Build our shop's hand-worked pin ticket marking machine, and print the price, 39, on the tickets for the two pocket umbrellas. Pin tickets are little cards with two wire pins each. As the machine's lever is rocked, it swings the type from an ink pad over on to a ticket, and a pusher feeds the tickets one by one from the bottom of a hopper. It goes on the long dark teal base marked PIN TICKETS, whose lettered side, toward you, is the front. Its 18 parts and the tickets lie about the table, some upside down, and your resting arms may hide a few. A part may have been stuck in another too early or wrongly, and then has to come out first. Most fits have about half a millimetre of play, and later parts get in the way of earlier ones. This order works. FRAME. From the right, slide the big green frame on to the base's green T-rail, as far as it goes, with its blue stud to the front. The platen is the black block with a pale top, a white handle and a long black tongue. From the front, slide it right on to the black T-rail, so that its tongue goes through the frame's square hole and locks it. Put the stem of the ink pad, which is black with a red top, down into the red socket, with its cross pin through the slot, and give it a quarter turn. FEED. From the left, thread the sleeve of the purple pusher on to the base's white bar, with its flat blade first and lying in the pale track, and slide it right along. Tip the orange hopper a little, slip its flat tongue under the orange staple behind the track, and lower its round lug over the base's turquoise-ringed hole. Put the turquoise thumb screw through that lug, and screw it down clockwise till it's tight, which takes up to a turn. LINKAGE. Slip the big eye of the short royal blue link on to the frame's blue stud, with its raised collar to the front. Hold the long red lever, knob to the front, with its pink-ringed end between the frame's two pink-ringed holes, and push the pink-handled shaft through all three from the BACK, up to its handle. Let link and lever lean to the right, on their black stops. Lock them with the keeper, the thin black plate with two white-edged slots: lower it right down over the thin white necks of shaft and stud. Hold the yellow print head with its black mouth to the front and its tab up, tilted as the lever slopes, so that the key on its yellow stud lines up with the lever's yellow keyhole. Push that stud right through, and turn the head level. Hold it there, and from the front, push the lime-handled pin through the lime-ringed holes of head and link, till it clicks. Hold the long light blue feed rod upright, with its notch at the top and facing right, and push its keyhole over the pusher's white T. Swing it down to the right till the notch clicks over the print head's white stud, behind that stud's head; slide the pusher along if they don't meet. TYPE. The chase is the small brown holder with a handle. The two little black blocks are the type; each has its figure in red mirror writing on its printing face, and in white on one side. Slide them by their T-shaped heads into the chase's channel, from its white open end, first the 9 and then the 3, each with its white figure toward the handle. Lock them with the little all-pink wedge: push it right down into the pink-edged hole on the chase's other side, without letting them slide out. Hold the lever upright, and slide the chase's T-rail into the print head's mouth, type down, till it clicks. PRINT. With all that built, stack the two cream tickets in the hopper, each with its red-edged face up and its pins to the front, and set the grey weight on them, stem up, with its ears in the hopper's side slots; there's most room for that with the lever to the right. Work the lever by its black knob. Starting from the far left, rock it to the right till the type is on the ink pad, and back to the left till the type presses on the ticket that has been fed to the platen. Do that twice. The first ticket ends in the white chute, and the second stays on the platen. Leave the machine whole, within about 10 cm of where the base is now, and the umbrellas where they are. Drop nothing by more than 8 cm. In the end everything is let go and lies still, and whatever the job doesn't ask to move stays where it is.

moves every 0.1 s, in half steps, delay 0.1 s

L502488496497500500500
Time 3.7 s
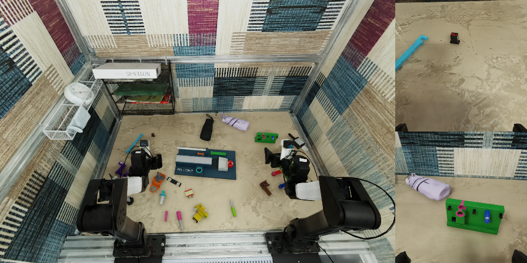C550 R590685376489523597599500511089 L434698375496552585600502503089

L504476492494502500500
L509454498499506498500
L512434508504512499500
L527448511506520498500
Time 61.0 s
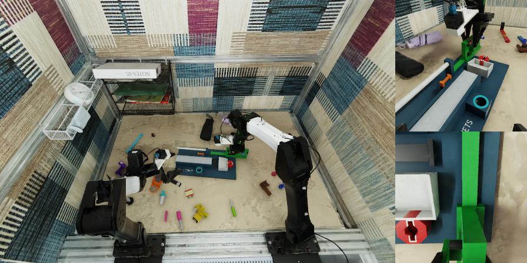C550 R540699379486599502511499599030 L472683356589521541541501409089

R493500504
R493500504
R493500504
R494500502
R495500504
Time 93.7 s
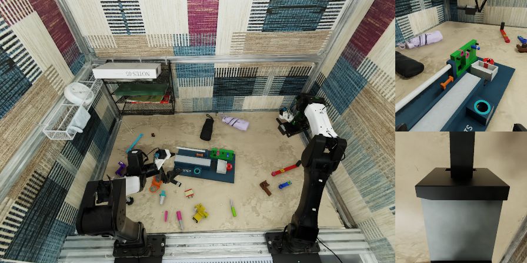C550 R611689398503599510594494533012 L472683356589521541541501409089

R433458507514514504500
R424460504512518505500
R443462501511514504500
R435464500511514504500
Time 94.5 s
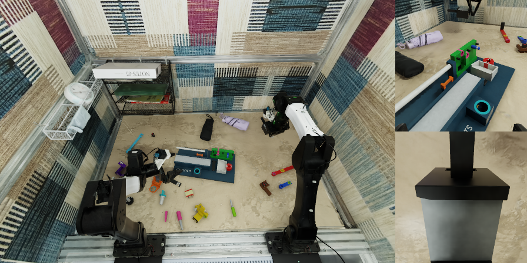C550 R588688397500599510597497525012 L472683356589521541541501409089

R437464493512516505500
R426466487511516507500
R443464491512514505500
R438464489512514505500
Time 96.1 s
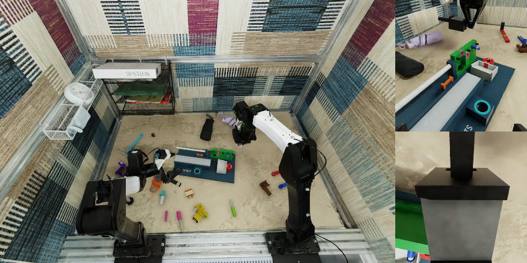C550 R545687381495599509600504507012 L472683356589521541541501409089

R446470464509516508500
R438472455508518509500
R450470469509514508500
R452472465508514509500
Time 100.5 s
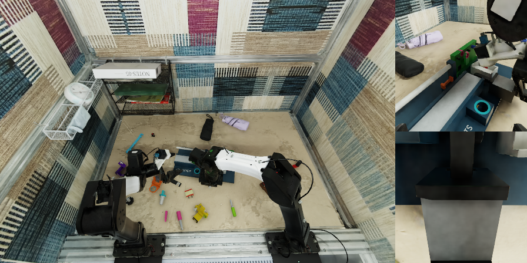C550 R510707337500600499599500483012 L472683356589521541541501409089

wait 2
R498500504
R499500508501500504500
R502502509
R503502510501500507500
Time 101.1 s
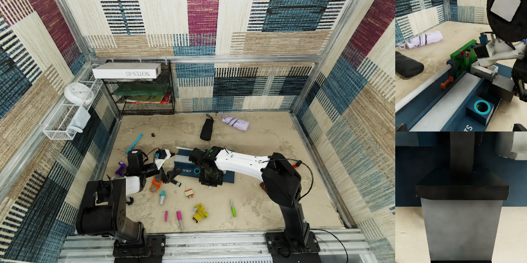C550 R510708338500600499599500483012 L472683356589521541541501409089

R502498506
R501498504
hold
hold
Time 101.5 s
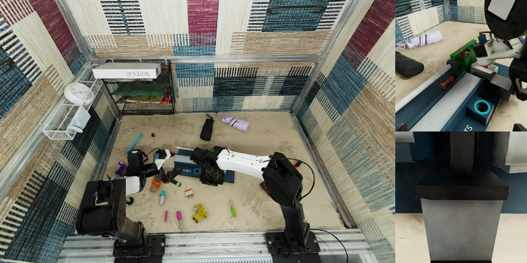C550 R511708339499600500599501483012 L472683356589521541541501409089

hold
R498498501498498501508
R501498504
R501498507
R501498510
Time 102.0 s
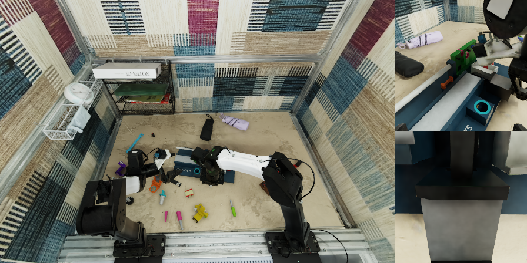C550 R511708339498600499599501484012 L472683356589521541541501409089

R499498508
R498498507
R497498505
R495498504
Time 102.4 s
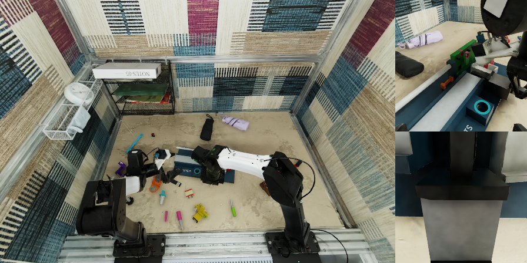C550 R511708340498600499599502484012 L472683356589521541541501409089

R498498504
R501500502500502500500
R504500502
R507500502500504497500
R510502502
R511502501
R511502501
R511502501
R512502505
R514502507
R513502510
R515502511
R513502512
R514502514499502496500
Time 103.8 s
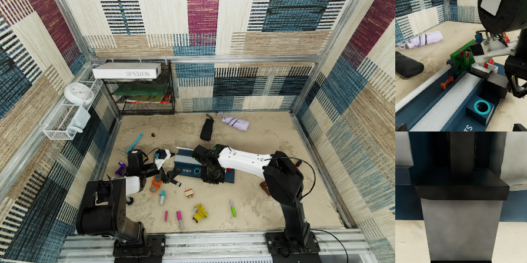C550 R512708341497600499599503484012 L472683356589521541541501409089

R514502514499502493500
R513502512499504493500
R512504511499504493500
R513504510499504493500
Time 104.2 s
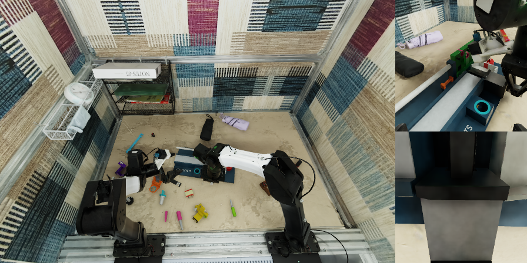C550 R512708342496600499599503484012 L472683356589521541541501409089

R513504510501504492500
R513504510501504492500
R513504510501504492500
R513504510502504493500
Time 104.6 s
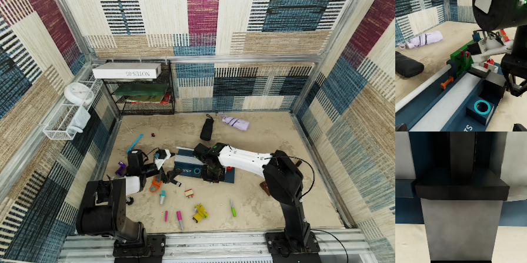C550 R512708342497600498599503484012 L472683356589521541541501409089

R512504508503504495500
R512504508503504495500
R512504508503502495500
R512504508502502496500
R512504508
R511504507
R511504507
R509504508
R509504508
R511504507
R508504506
R509504508
R511504507
R511504507
R505502503
R500502500502500499500
R496500495500498500500
R492500494
R492500494500498500517
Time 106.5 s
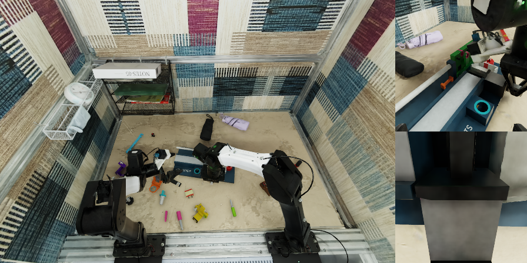C550 R512708342497600498599502484012 L472683356589521541541501409089

R492500494500498500517
R484498487497496505510
R471498475495492510500
R471498475495492510500
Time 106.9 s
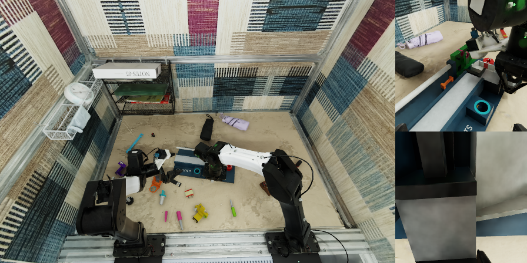C550 R515708345501600501598499481028 L472683356589521541541501409089

R475498479495494510500
R476498481495494510500
R479498484495496510500
R484498487495498507500
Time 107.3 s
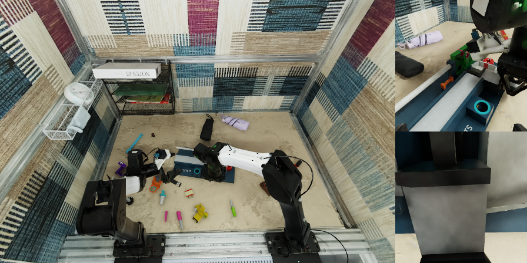C550 R513708343500600500599500483028 L472683356589521541541501409089

R491498492497498505500
R496498495
hold
hold
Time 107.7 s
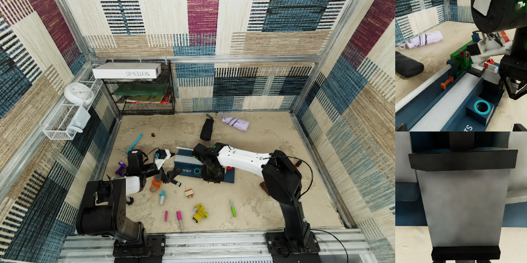C550 R511708342497600498599503483028 L472683356589521541541501409089

hold
hold
hold
hold
hold
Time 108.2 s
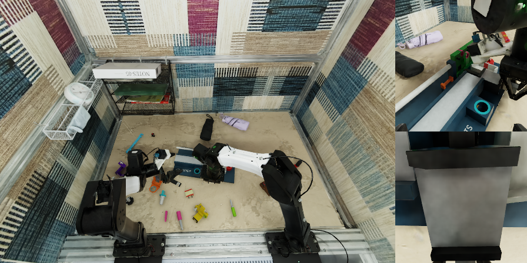C550 R512708342497600498599502483028 L472683356589521541541501409089

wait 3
R505480496499500498500
R509462492496500495500
R507442496499502496500
R502422506504502499500
R498418507512504498500
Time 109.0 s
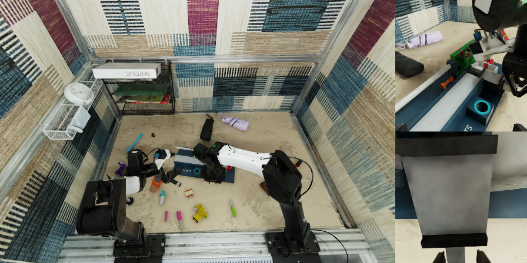C550 R512704341499600496599500483028 L472683356589521541541501409089

R501424504518504493500
R502436499527504488500
R502444496533506483500
R496446498544506484494
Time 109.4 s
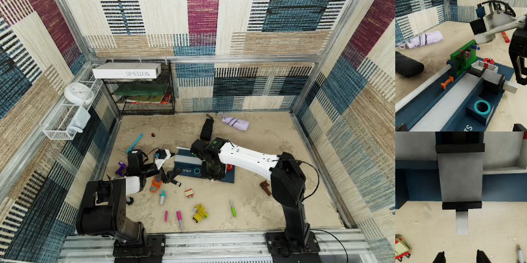C550 R512695340503600506599498485028 L472683356589521541541501409089

R490444501552508487494
R484458503559508492488
R483476504561510495491
R487510500560510496490
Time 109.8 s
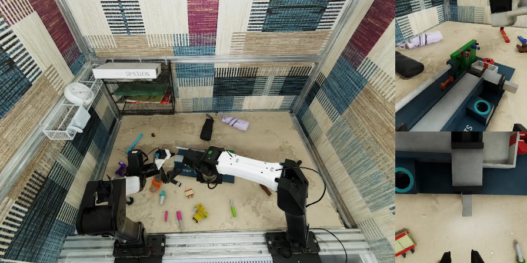C550 R509690336508595529599496486015 L472683356589521541541501409089

R487530500560510499494
R492540499555508503495
R490536501552506509500
R488510513540508510500
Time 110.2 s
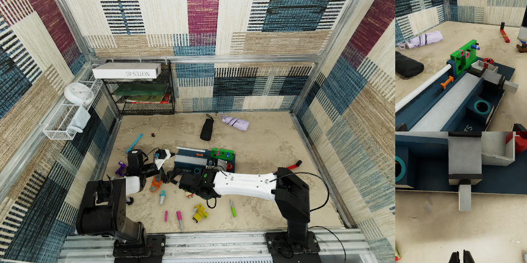C550 R510700331513587548599493486004 L472683356589521541541501409089

R486504514534506513496
R486504514530504514500
R494510508523502509500
R496510511518504506500
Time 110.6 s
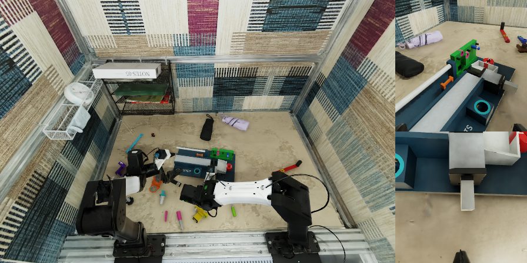C550 R510704331511581557599496486000 L472683356589521541541501409089

R493504519515504508500
R498508523512506505504
R504514520510506502500
R502510521508504501500
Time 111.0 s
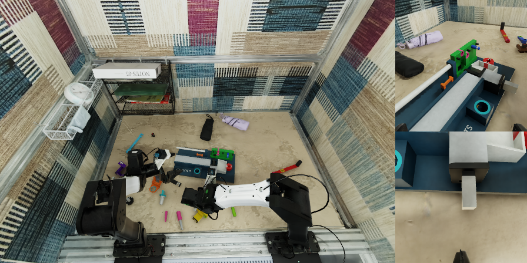C550 R509706331509580560599500486000 L472683356589521541541501409089

R504514520509504498500
R510518521507504496500
R512520521506504495500
R511520519506504495500
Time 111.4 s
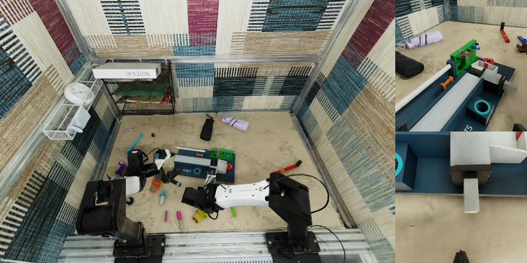C550 R509707333508579560599502485000 L472683356589521541541501409089

R507516515506504495500
R506514513505502493500
R506514510505502493500
R508514512505502493500
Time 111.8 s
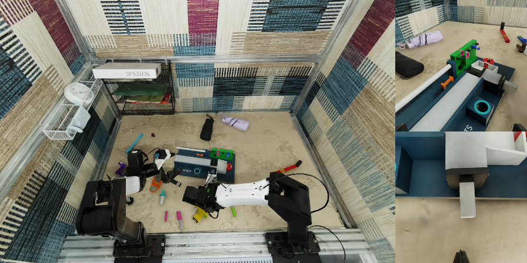C550 R510707333508579560599502485000 L472683356589521541541501409089

R506514510505502493500
R506512508505502493500
R505506506505502496500
R502500506
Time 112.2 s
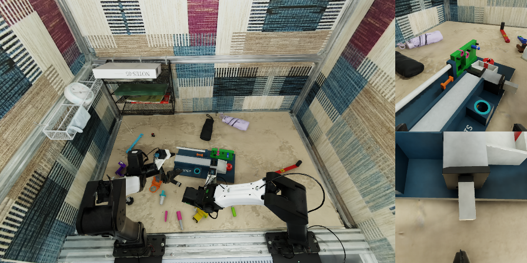C550 R510709334511578562599499484000 L472683356589521541541501409089

R500496503
hold
hold
hold
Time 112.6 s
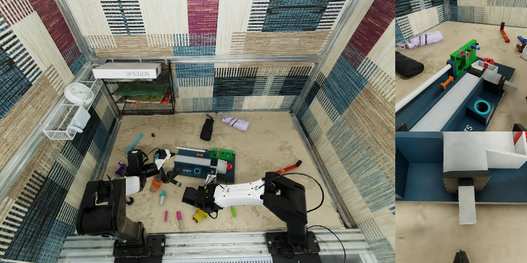C550 R510709335511577563599499484000 L472683356589521541541501409089

R504498505499496498500
R506498510499492498500
R509498514499492498500
R509494516498492501500
R498486510498492504500
R493482511500494506500
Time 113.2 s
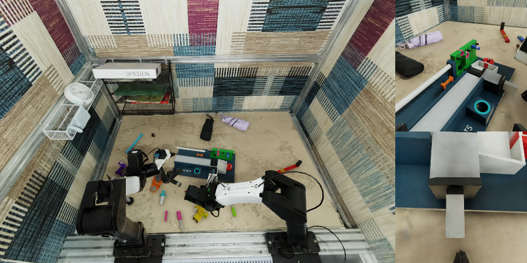C550 R514711337513577562599495486000 L472683356589521541541501409089

R491480511499496508500
R491480511499496508500
R492480509499496508500
R495480512499498508500
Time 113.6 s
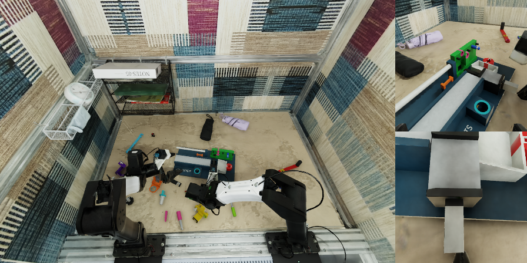C550 R513711339513577563599494487000 L472683356589521541541501409089

R494480508499498508500
R493480504499498508500
R492480499498498507500
R492480499499498508500
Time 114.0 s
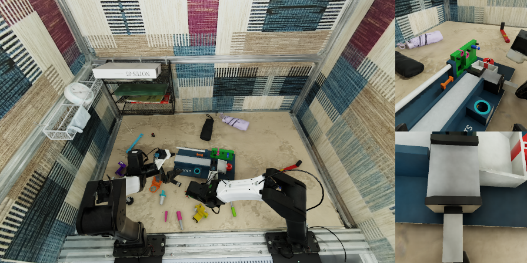C550 R514711340512577563599495487000 L472683356589521541541501409089

R493482501498498507500
R494488500
hold
R499504498
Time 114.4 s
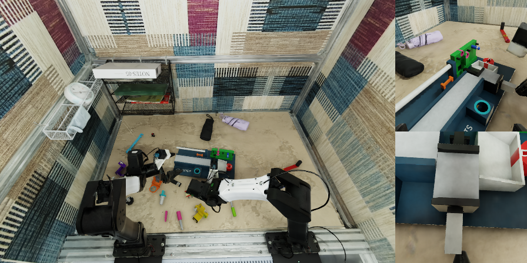C550 R513708340510577563599498488000 L472683356589521541541501409089

R499506498
R499504498
R499504498
hold
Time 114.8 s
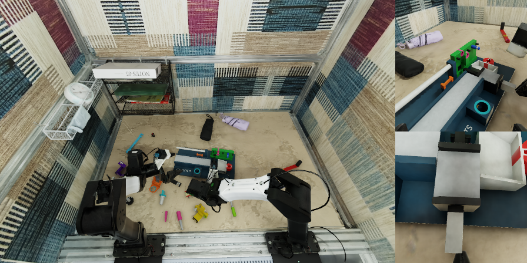C550 R513708340509578562599498488000 L472683356589521541541501409089

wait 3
R499502514501502502500
R496502527501504502500
R498502525
R493502529501504502500
R492504528501504502500
R490504529
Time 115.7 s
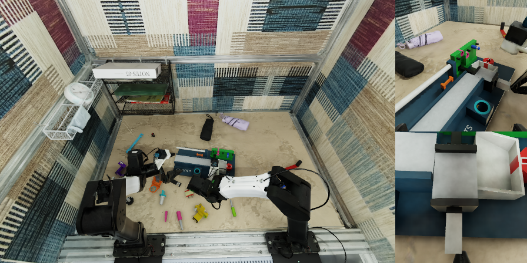C550 R513708344510578562599499485000 L472683356589521541541501409089

R494504526
R495504522503502500500
R496502519
R496502519504502499500
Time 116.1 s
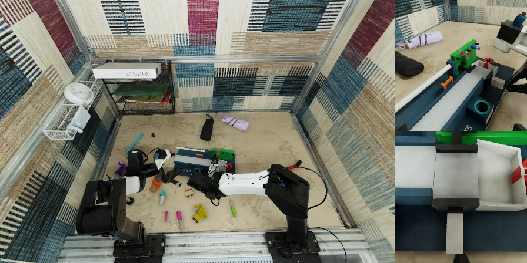C550 R514708347510578562599500484000 L472683356589521541541501409089

R497502521
R497500521
R497500518
R494500515
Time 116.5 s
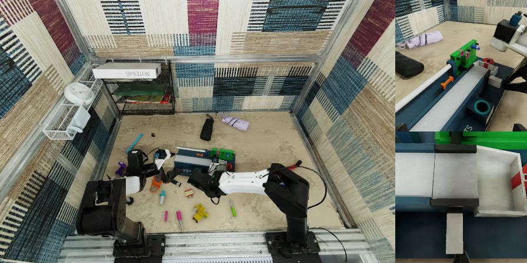C550 R514708348511578562599499484000 L472683356589521541541501409089

R493500514
R493500514
R495500512
R495500512
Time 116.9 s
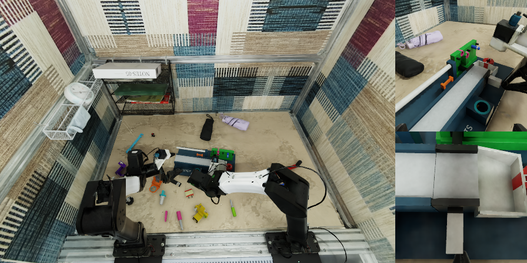C550 R514708348511578562599499484000 L472683356589521541541501409089

R496500514506504500500
R498498513506504500500
R499498511506504500500
R499496511507504502500
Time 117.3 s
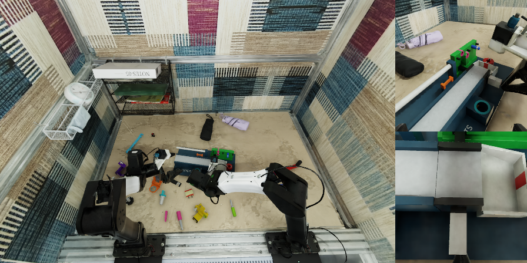C550 R513708348511578561599498484000 L472683356589521541541501409089

R499496511507504502500
R499496511507502502500
R499496511507502502500
R501496510507502502500
R501494510507502502500
R501494510507502502500
R501494510507502502500
R501496510506502500500 L491504508491492502500
R501496510506502500500 L480508517483482504500
R501494510507502502500 L465506530475472508500
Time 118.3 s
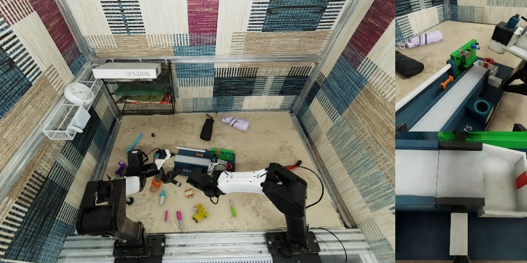C550 R513708348511578561599498484000 L472684356588522541543499410089

R501494510506502500500 L451496541474462509500
R501494510506502500500 L439488546473456512500
R501496510506502500500 L432488544471452512500
R501494510506502500500 L428490535468450511500
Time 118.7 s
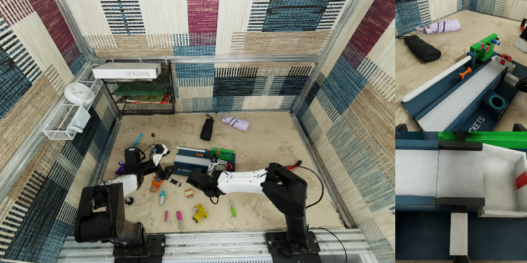C550 R513708348511578561599498484000 L465682362578531554559492419089

R501494510506502500500 L424492531465450511500
R502490487502502499500 L423492521465450511500
R503486463497502497500 L421492515465448511500
R495468454497500497500 L419492503465448511500
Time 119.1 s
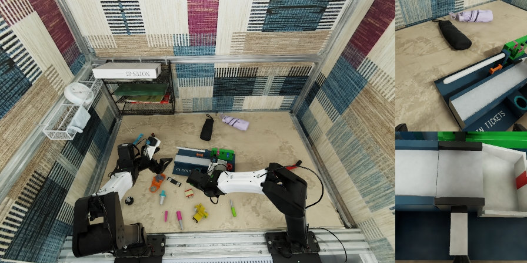C550 R513708348511578562599499483000 L454680366562543565576486436089

R492452447497496497500 L418490496466448513500
R475456445490484498500 L417486489468448511500
R468464446485478497500 L418484480468448511500
R453474453479468497500 L417484470468446511500
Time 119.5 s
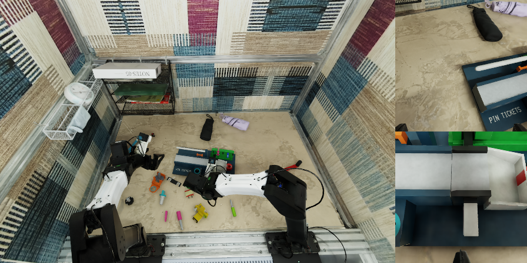C550 R509704346510576564599500485000 L443677365543556571589483458089

R439484452475460498500 L418482465468446511500
R422496448471448496500 L420480455471446512500
R413510443469442495500 L422480448471448512500
R432520445472452492500 L441486458477460509500
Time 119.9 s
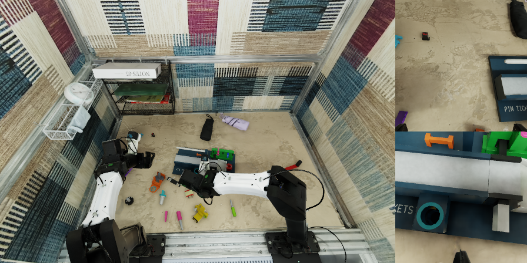C550 R499699345499578562600501501000 L432673360523567571597485483089

R428524440474448494500 L443484451477460509500
R421522438474444494500 L441482443477458509500
R434516443476452497500 L452482452482464510500
R424512441477448498500 L449474446483462511500
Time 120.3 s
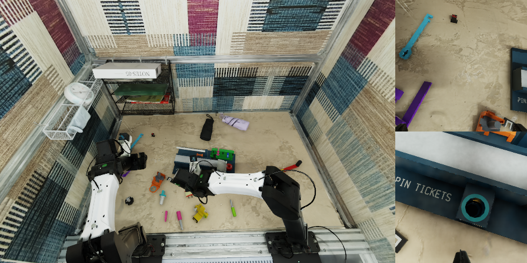C550 R488700344488581557598500519000 L425671354507574567599488502089

R420512437479444497500 L447472437481460511500
R433512439480452498500 L455476447485466510500
R426510434482446500500 L457472442488466510500
R422508430483442499500 L460474437486466512500
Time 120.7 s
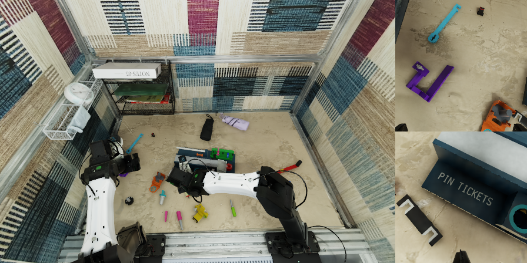C550 R480700342479582553593501536000 L419667347495578562598493517089

R405502428486434502500 L459472436486464512500
R399500423487430503500 L461468441489468512500
R402500418488428505500 L468474453492474509500
R403498417490428503500 L476482463492480506500
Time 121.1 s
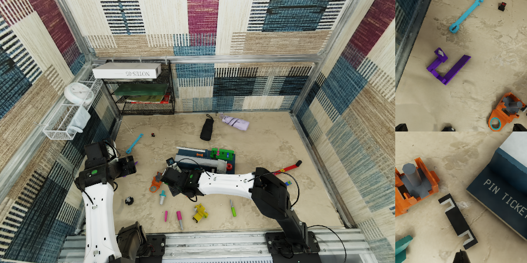C550 R467699339465582546582503557000 L415663339484580557595498530089

R405494415491426505500 L484488475495486504500
R405490413492426506500 L487490485498490504500
R408488410496426508500 L488488489498492504500
R411488407498426510500 L489488493501492504500
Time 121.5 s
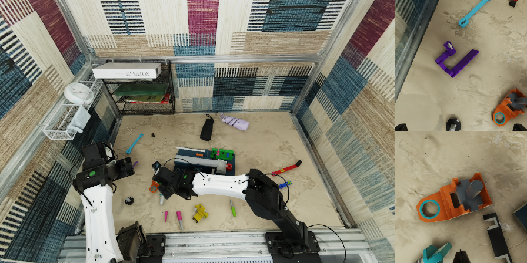C550 R454697335452579537564503577000 L414663337482582555594499533089

R416488406501428510500 L489488493501492504500
R425488409499434508500 L490488495501494504500
R439488415496442508500 L492488496501494504500
R448488420496448508500 L495490497
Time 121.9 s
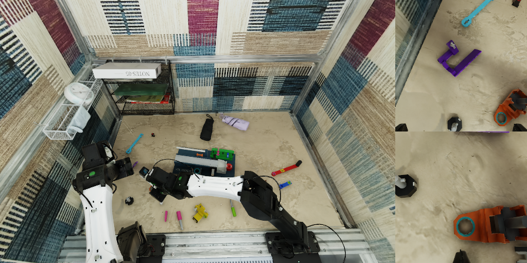C550 R444695330441576529544500590000 L413662336479581555594500535089

R455490422495454507500 L496496498
R460492424495458507500
R465494425494462505500
R469496426493464504500
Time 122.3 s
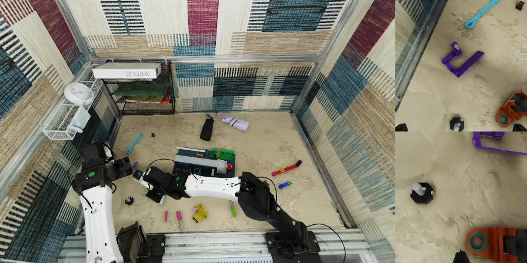C550 R440694328436573524534498594000 L413661336478581554593501537089

R471496428493466504500
R470494431491466505500
R476496431491468505500
R476498431490470503500
